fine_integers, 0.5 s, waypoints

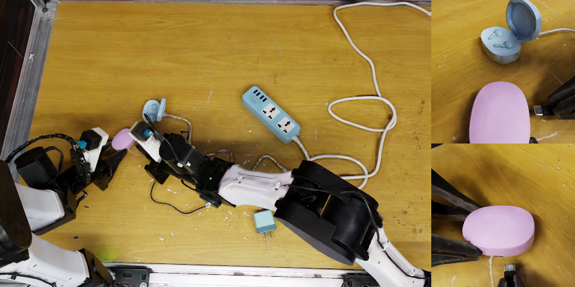R 298 242 24, 42 78 -46, 85 -52 -10, 8. L 298 307 20, 74 -54 -41, -58 -81 1, 37. Camera 49 59 793, 33 2 -95, 3 -100 -1
29809,24193,2359,-20175,-10595,-11486,760,29790,30661,2009,22750,-7240,14597,3725

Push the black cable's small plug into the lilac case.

29438,24417,2016,-20049,-10900,-11307,88,29789,30661,2008,22750,-7239,14596,3031
